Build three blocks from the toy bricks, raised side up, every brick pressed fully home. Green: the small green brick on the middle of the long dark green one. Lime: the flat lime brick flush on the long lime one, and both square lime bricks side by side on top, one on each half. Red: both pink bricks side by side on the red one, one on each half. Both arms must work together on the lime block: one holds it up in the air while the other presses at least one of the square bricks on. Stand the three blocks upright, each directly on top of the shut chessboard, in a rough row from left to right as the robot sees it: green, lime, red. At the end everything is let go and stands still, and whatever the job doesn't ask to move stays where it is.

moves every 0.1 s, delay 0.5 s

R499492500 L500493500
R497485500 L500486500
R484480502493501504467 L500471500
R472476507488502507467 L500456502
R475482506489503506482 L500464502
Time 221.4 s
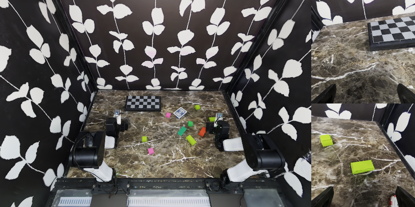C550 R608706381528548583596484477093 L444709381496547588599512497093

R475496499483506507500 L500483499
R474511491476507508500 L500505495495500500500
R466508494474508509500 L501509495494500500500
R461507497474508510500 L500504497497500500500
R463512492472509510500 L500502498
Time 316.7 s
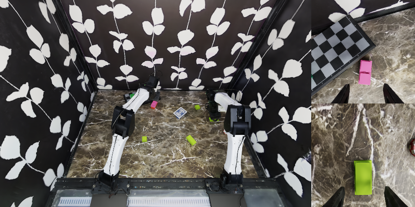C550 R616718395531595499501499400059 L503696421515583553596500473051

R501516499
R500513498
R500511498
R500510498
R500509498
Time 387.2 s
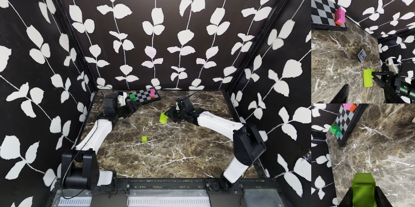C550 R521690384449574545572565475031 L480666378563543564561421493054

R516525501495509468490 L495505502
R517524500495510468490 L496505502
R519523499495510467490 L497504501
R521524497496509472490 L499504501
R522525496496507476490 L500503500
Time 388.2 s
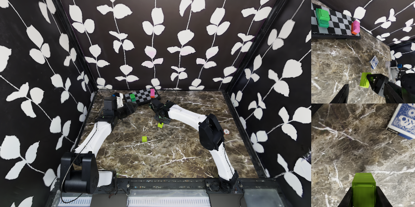C550 R519709387508592538592508462031 L475669379553548570569427497054

R512511499501502493490
R511510499501502494490
R510507500501502494490
R511512496498502493490
R512516493496502493490
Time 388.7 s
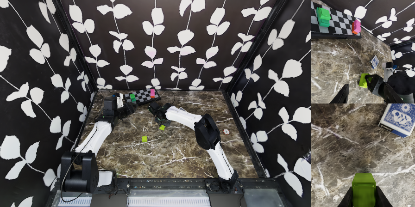C550 R521713386513592537591503460031 L475670380553549569569427498054

R513518492495502492490
R513519491495501492490
R514521489494501492490
R514524488493501492490
R515526486492501492490
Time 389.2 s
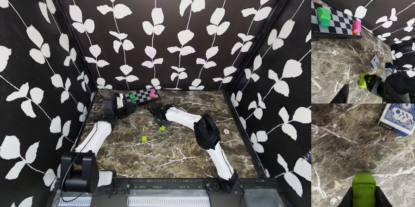C550 R521715386514592537591502459031 L475670380553549569569427498054

R515528485491501492490
R516530483490501491490
R516531483490501491490
R516531483490501491490
R516531483490501491490
R516531483490501491490
R516531483490501491490
R516531483490501491490
R516531483490501492490
R516531483490501492490
R516531483489501492490
R516530483489501492490
R516530484489501492490
R510518490493501495490 L503506494500499504506
R504506496498500498490 L506513489499498507506
R500500499499500500490 L507516487499497509500
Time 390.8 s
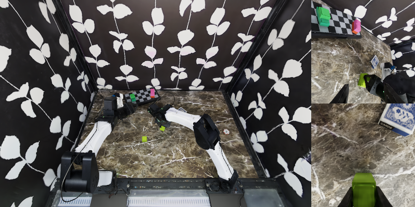C550 R521715386515592537592502460031 L475670379554549569569427498054

R501501498499500500522 L509519480500496514500
R501501498498500500522 L508521477501494518500
R502501498498500499516 L505518480501493516500
R505501497 L502521480501492518500
R506501498499501497500 L501524480501490520500
R506501498499501497500 L498520483501491518500
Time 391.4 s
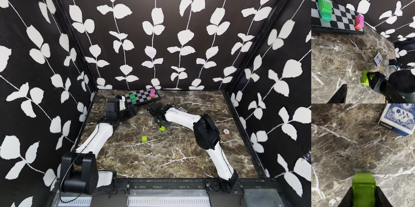C550 R521715386514592537592502460035 L478676376551554567573432500059

R506493498499501497500 L500521481501491518500
R505486499 L498522481501489519500
R504484500 L497519483501489517500
R504472501501500499500 L497520482501489517500
R506462500500499499500 L495523483501488518500
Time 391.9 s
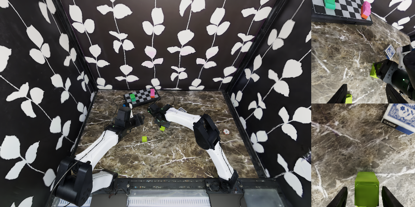C550 R520715386512592537592504460051 L485686365538564567586449500059

R506460500 L494524484501488517500
R513453500501497500500 L494527483500489518500
R522452498501497500500 L491525485501488517500
R529448497501496501500 L492525485502488518500
R538451498501497501500 L492529487502489517500
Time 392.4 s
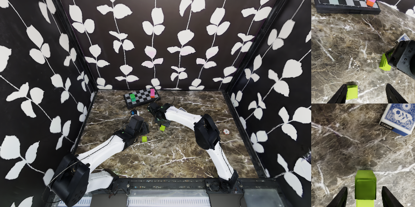C550 R520711385514592535592501460051 L489695358521570569594467504059

R545461497500496501500 L490531491503490516500
R547471496499496500500 L488532494503490514500
R547478496499495500500 L489519498505492510500
R544479498500495501500 L492505501506493505500
R540480498501494502500 L493495503506494502500
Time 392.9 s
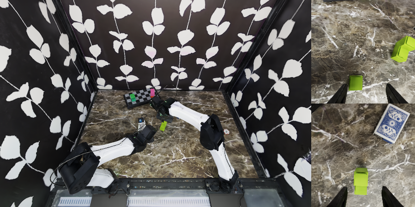C550 R525696386511592537593503463051 L493707351504574567599487509059

R527481500502495503500 L494494503506495501500
R522483501503495503500 L494495501505496502500
R518485501503495503500 L495495501504497502500
R519488500502496502500 L495496500503497502500
R518486501503497502500 L495498500502498502500
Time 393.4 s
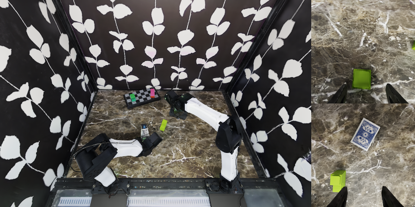C550 R545690385512593534594500466051 L491717349492575566599498514059

R515486501503498503500 L496499499
R511487500503498503500 L497500499
R510488500503498503500 L498501499
R509489501503498502500
R510489501503498502500
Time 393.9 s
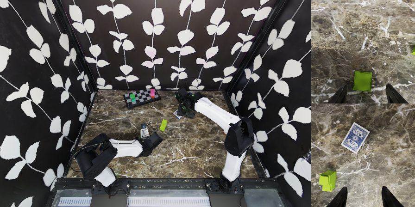C550 R553687385510593534595501469051 L490716350490572569599498517059

R510488501503498502500
R507489500503499502500
R504489500503499502500
R502490500503500502500
R502491500503500502500
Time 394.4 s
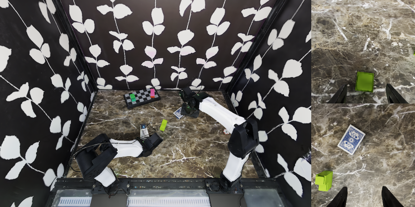C550 R557686385509594534596502471051 L489716350488572569598499518059

R502491500503500502500
R502491500503500502500
R502492501503500502500
R501494501
R500498501
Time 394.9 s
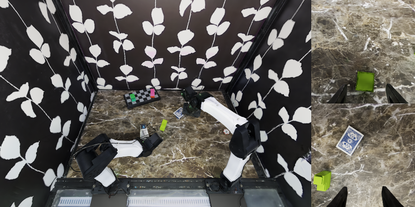C550 R558685385508594534596502472051 L489716350488572569598499518059

hold
R500502500
hold
hold
hold
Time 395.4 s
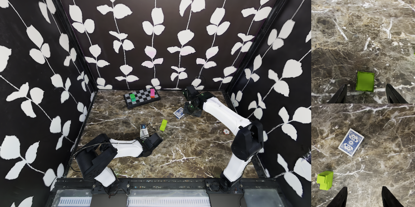C550 R559683385506593537596505472051 L489716350488572569598500517059

hold
L501505501500504499500
L500509503500507499500
L501511504500509499500
L503506507501506498500
L507503508502505497500
L507504507502504497500
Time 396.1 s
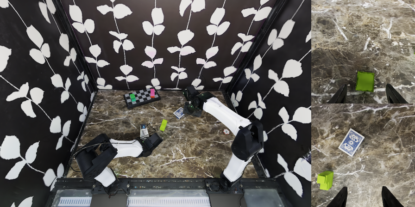C550 R559683385506593537596505472051 L489716350489572569599500516059

L504508506501504498500
L502509505500503499500
L502509504
L503508504
L503506503
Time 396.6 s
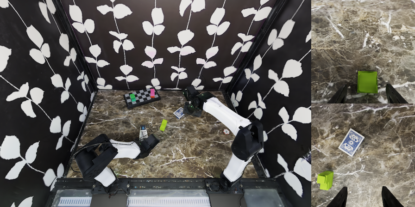C550 R559683385506593537596505472051 L489719350494572569600500508059

L502505503
L501504503
L501504503
L500504502
L500504502
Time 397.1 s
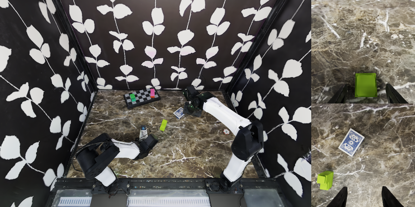C550 R559683385506593537596505472051 L489722350497572569600499505059

L500503502
L500502501
hold
hold
hold
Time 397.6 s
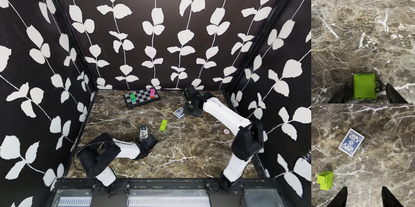C550 R559683385506593537596505472051 L489722350497572569600499506059

hold
L500500500500501500460
L500500500500501500460
L500500500500501500475
L499501499500500501487
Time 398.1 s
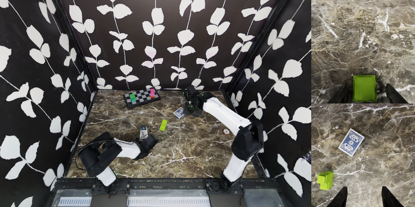C550 R559683385506593537596505472051 L489722351497572569600498506059

L499500500500500500487
L499500500500500500487
hold
hold
hold
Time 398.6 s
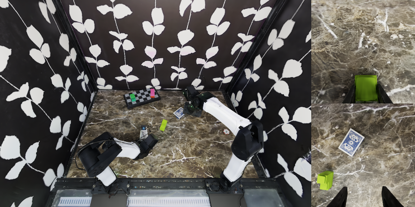C550 R559683385506593537596505472051 L489722351498572569600498505030

hold
L499493499
L499485499
L507472505500505500490
L516461513501510500490
L527460523501515499490
L533465527501518500490
L533474525500519501490
L536480525499520501490
